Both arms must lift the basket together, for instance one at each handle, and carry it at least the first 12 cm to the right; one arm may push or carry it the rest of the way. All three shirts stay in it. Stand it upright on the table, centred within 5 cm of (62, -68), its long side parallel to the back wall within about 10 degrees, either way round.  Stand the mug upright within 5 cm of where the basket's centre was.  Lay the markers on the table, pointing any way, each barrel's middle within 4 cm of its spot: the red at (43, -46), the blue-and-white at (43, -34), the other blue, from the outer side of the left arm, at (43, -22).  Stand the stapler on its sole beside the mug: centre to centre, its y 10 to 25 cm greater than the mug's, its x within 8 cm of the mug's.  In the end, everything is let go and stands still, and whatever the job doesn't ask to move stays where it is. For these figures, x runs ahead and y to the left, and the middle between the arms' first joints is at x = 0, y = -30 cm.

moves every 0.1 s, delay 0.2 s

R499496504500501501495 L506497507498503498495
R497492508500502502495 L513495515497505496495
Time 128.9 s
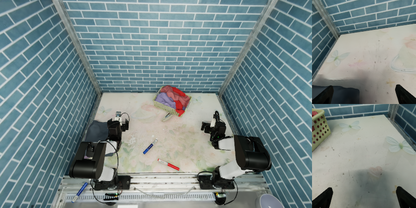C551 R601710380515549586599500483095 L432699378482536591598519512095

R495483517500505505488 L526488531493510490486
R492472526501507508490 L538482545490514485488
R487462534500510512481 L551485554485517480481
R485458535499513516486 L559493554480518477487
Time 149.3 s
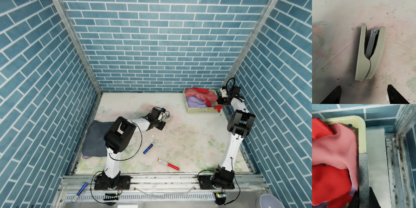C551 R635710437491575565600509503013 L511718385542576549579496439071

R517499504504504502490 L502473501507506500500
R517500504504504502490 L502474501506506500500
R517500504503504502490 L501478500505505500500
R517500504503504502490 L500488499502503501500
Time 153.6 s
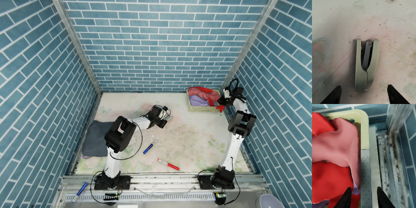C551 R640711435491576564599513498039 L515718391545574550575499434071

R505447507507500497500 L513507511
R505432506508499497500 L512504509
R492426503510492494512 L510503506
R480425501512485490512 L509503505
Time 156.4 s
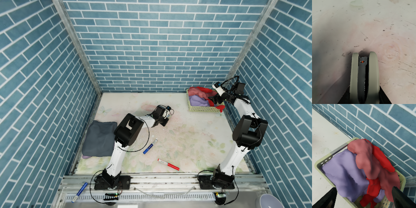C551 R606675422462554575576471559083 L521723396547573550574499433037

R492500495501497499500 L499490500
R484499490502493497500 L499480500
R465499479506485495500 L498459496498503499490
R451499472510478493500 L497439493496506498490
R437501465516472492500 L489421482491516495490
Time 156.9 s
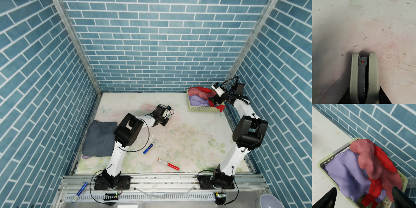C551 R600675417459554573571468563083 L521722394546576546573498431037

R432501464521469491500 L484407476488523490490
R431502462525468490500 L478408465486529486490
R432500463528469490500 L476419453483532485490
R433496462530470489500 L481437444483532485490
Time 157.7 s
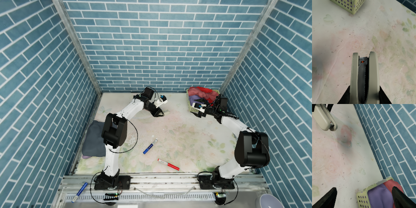C551 R559677390429538559523433570083 L511689382570571502537467413037

R437497463530473491500 L499475479498508493490
R446500469525476493500 L499479486499504495490
R453501474522479495500 L499479490500502495490
R466501482517484498500 L500479493501502495490
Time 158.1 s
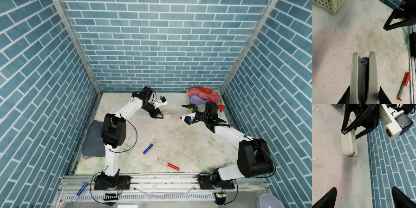C551 R535675375415529544496413550083 L511686376573568492527462412037

R475503487513488499500 L500479493501501495490
R487505495508493499500 L500480494502501496490
R494507499504496499500 L499484496502501497490
R498509502 L500491498
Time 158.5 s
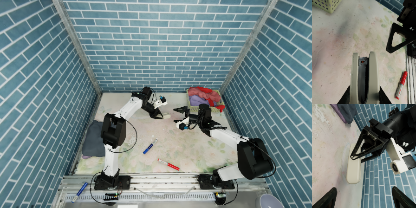C551 R527673371410524537491408537083 L511683375574566492525461411037

R499511502
R499512502 L500505501
R499512502 L500505501
R500512502 L500505501
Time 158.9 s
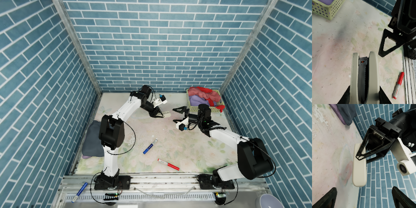C551 R527672371410523537490407534083 L511679374576565492523462410037

R500509501 L500505501
R501505500 L500505501
L500505501
L500505501
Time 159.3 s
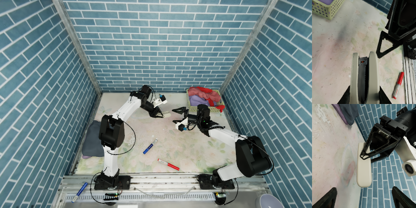C551 R527675371410524536489407536083 L511679374576565492523462410037

L500505501
L500505501
L500505501
L500504501
L500504501
L500503501
hold
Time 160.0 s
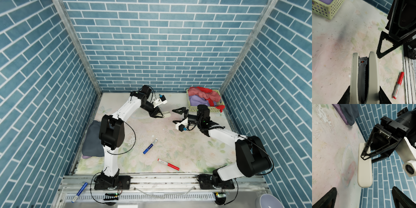C551 R527675371410524535489407536083 L511680374576565492523462411037

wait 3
R494501502
R488503504
R482504507
R477502510
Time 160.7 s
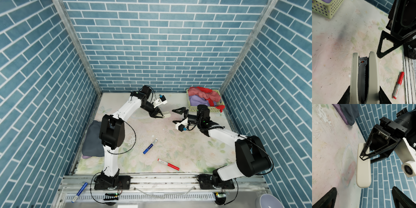C551 R526676371409525534488407536083 L511681374576565492523461411037

R477498515501503501500
R478493519502504501500
R482490520503505502500
R485489518504505502500
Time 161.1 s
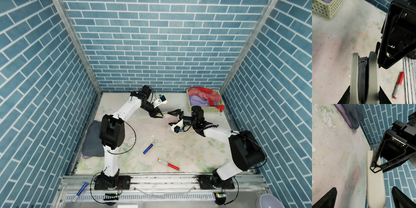C551 R518681371409527531486409539083 L511681374576565492523461411037

R488489516503505501500
R490489515503505501500
R492487515503504501500
R494489513503504501500
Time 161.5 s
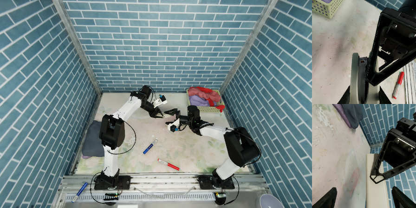C551 R514682373409527532487409538083 L511681374576565492523462411037

R496489512503504501500
R497489510503504501500
R497488510503504502500
R498488510502503502500
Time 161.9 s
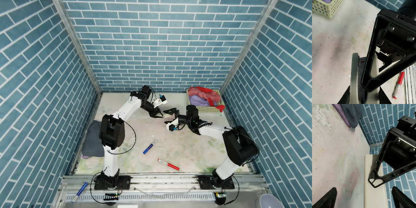C551 R513682374409526532487408538083 L511681374575565492523462411037

R498489509502503501500
R498491508502503501500
R499494505
R500498502
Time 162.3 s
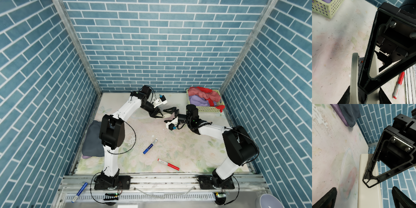C551 R513680376410525535489408537083 L511681374575565492523462411037

R500499501500500500460
R500498500500500500460
R500498500500500500460
R500500500500500500460
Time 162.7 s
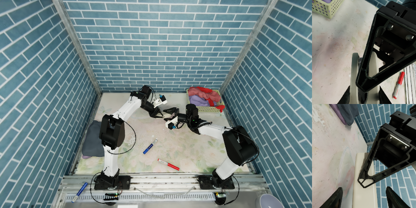C551 R513679376410525536489408537040 L511681374575565492523462411037

R500500499500500500465
R500500499500499500473
R500500499500499500473
R500500499500500500473
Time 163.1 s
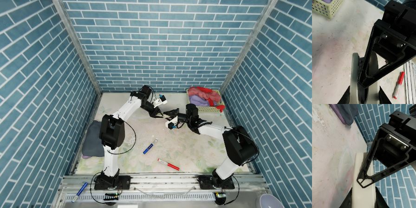C551 R513679376410525536489408537028 L511680374575565492523462411037

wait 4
L500500500500500500529
L500499500500500500529
L500498500500500500525
L500497499
L491492499
L483486500
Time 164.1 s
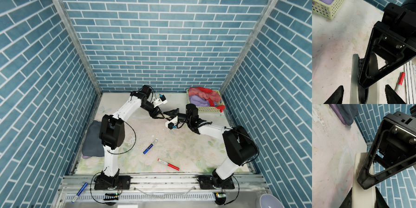C551 R513679376410525536489408537028 L511680375576565493523463410064

L468478499497499501500
L458472496496499502500
L460488482492497506500
L468505468488496510500
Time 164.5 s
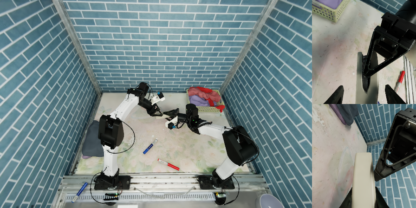C551 R513679376410525536489408537028 L502672378575566497527465410064

R501499507496502500490 L477531449484492518495
R501498515491505501490 L481545440485488525495
R501498532482511502490 L480552436490481530493
R499497548476516503490 L478554441496476532495
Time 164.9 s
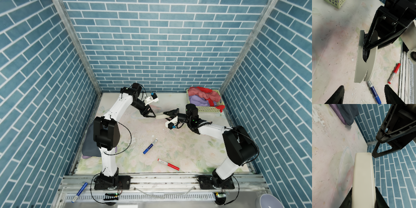C551 R513680376410526536489409540028 L495679367567574491536458417060

R495506559469521504490 L475554447504473531495
R494518564463524504490 L474554454510471529500
R488534565460526504490 L480551465516475525500
R483545564459527503490 L486546475520478520500
